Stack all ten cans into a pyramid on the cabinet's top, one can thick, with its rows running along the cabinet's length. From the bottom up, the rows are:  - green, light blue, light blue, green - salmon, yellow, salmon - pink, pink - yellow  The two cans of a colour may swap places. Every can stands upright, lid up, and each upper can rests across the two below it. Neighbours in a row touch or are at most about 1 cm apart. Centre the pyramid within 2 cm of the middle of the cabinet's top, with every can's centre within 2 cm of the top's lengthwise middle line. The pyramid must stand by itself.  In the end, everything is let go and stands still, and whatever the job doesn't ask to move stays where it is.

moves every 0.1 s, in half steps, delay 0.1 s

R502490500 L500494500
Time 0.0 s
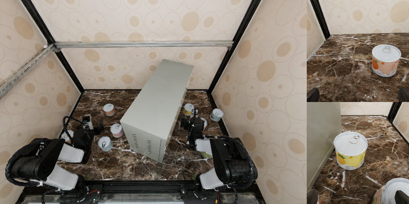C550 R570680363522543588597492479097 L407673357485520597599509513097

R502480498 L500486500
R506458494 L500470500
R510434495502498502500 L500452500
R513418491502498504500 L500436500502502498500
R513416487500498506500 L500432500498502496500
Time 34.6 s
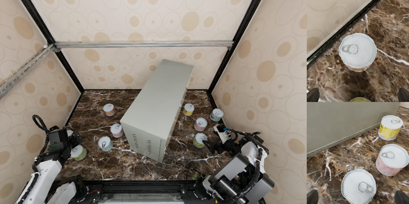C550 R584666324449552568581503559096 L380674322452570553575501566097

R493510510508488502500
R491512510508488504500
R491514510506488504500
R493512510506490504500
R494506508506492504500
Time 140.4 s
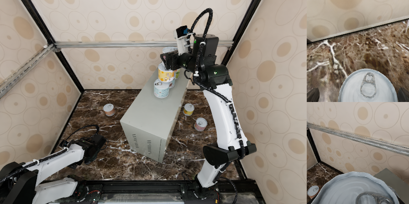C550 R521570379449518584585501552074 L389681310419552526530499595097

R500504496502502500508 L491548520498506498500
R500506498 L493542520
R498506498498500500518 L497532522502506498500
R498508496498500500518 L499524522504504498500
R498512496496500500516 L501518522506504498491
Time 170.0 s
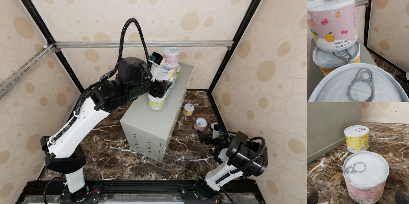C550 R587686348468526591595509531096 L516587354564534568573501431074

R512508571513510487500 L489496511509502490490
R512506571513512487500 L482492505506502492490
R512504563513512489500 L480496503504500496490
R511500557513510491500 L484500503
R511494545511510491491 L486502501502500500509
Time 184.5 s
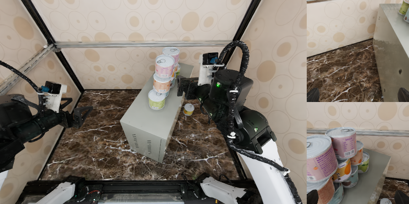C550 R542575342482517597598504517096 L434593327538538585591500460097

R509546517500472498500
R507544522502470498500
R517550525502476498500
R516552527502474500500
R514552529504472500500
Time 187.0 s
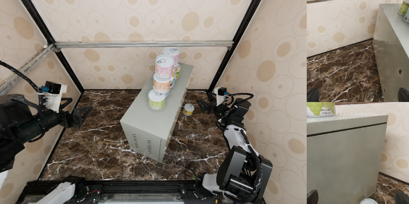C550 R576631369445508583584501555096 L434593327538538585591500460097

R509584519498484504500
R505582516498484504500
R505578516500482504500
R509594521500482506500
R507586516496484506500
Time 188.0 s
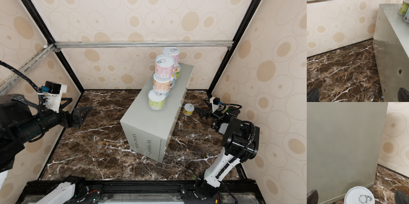C550 R582661378434504575575500566096 L434593327538538585591500460097

R505556510498488506500
R505554510496488506500
R504558506492490508500
R502554504489490509500
R502550502489492509500
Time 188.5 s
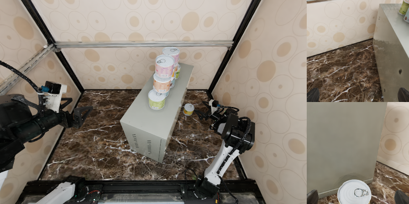C550 R584667381431501572572496569096 L434593327538538585591500460097

R500548502489494509500
R500548502487494509500
R502548502487494509500
R502548502487494511500
R502548500485494511500
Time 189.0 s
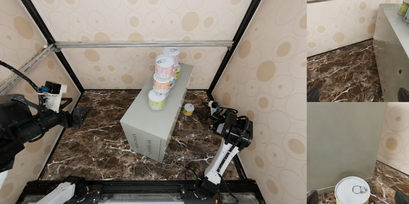C550 R584670382429500571571494571096 L434593327538538585591500460097

R500544498485496511500
R498536498485496511500
R498534498485496509500
R498536500483496511500
R500538500483498511500
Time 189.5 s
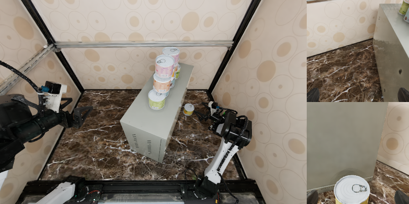C550 R584671382428499570570494571096 L434593327538538585591500460097

R500536498483498511500
R498526498486498507500
R500512498492500506500
hold
hold
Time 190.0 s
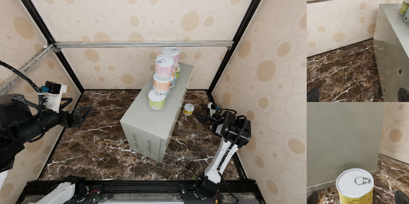C550 R584676381428501569569504572096 L434593327538538585591500460097

hold
R490506507
R479514515
R462528528
R450538539
R441540549
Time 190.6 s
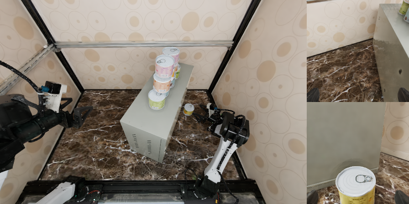C550 R580680383427502568568505573096 L434593327538538585591500460097

R443540553504504496500
R455532552506506496500
R463526550508506496500
R476516539508508496491
R482510529508506496491
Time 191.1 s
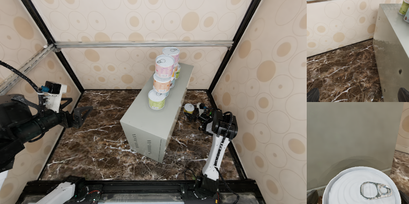C550 R570689391426502568568506574093 L434593327538538585591500460097

R491498520506506496495
R497492516508506496500
R497492512506504496500
R495492510506504496500
R496492508506502496470
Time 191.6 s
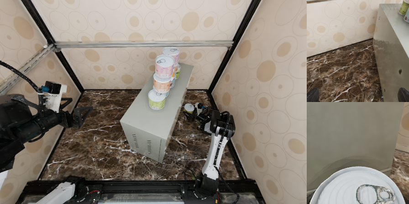C550 R570690393427503569569506572088 L434593327538538585591500460097

R496492508506502496470
R494492506506502498484
R494494504506500498484
R496494504506500498484
R504476500
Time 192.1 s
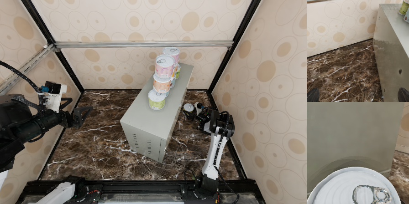C550 R569690394428502569569504572075 L434593327538538585591500460097

R508460496
R512438493
R517414489
R517416491
R514424495508500496490
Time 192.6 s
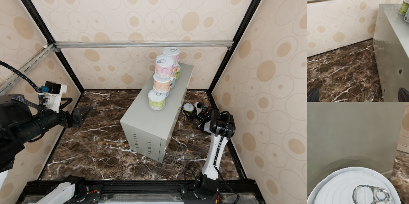C550 R569686393428503569569506572075 L434593327538538585591500460097

R512446495506500496490
R510464493
R508466492
R508460494506498496490
R510450493508498496490
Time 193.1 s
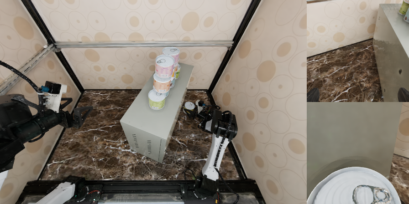C550 R570683393429504570570507571075 L434593327538538585591500460097

R508446492508498496490
R509440486
R511436483
R515416475
R520398471498500500490
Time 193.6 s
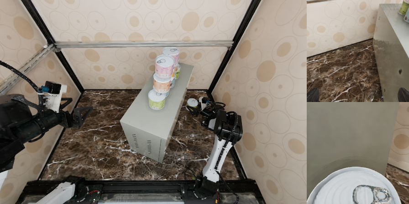C550 R573670391429502570570502571075 L434593327538538585591500460097

R518384467
R516382465496502502490
R510386465492502504490
R506394466488502505490
R500398468486504505490
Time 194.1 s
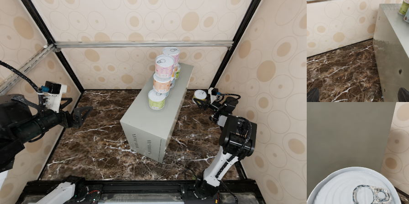C550 R577641384431500572572498569075 L434593327538538585591500460097

R496392472488504505490
R493382476490506505490
R491376477492508504490
R489378477492510504490
R485380479492512506490
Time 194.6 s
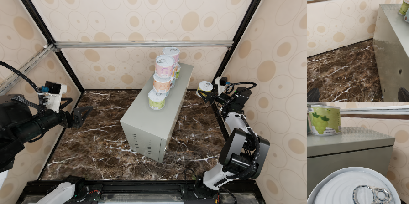C550 R574615377432501573573498568075 L434593327538538585591500460097

R479384481490514505490
R477386483490514505490
R467386484490514507490
R461388484490514507490
R459392482488516507490
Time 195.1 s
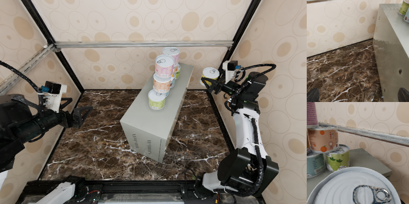C550 R568589371436500577577497564075 L434593327538538585591500460097

R459392482488516507490
R457394482489518509490
R455396481489518509490
R451402483489518509490
R447404485491518510490
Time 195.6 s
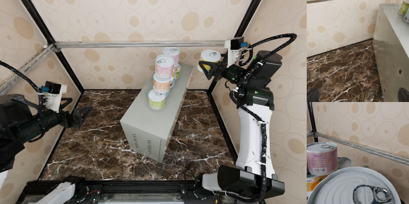C550 R556563362440499580580496559075 L434593327538538585591500460097

R438422502491518510490
R433444524485518511490
R435484548481518509490
R438510563480520507490
R444528569478520505490
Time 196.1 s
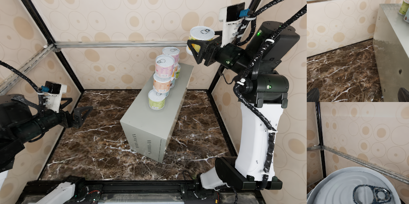C550 R537544356441495581581496559075 L434593327538538585591500460097

R466524562484520503490
R473520557490518503490
R473520549494516502490
R468508542498512502490
R464502540500508502490
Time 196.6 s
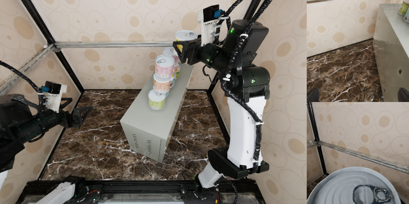C550 R528549360445503584584501555075 L434593327538538585591500460097

R472500540502508502490
R478506539502508502490
R480508537502508502490
R478502535504506502490
R480486527508506502490
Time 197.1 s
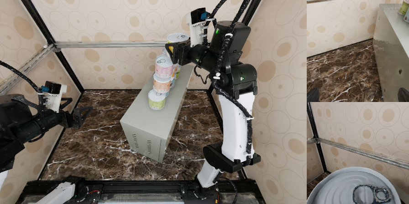C550 R523552364447508584585502553075 L434593327538538585591500460097

R479480525510506505490
R480488527508504504490
R484502531
R488504531
R491494525506504502490
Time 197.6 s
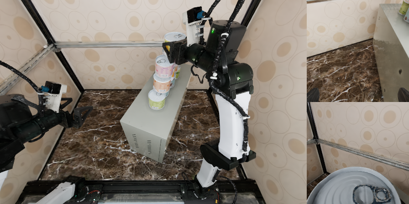C550 R521551364447507585585501553075 L434593327538538585591500460097

R491490524508504502490
R491490524508504502490
R491490522508502504490
R493488520508502504490
R497488514506502502490
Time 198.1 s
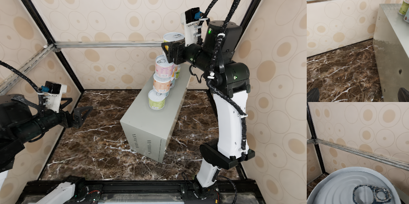C550 R520552366448506585586501552075 L434593327538538585591500460097

R500484502506500502490
R500486496
R502498492
R502500492
R500500492
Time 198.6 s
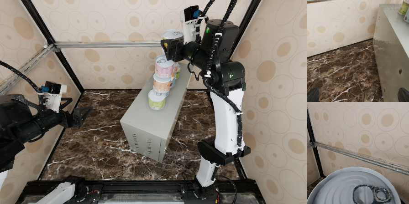C550 R520550368449503586586500551075 L434593327538538585591500460097

R500500492
R500500494
R500502494
R500506498
R498512504
R498512506
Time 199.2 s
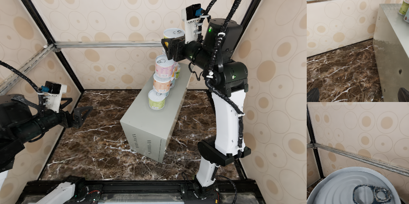C550 R520549367449502586586500551075 L434593327538538585591500460097

R498510504
hold
hold
hold
R502492494
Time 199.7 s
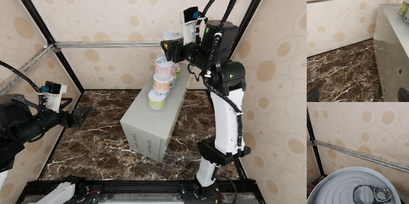C550 R520552368449505586586501551075 L434593327538538585591500460097

R502490494
R502490494
R502488492
R502488492
R502492498
R502494504
R499500510
R499506518
R497512520
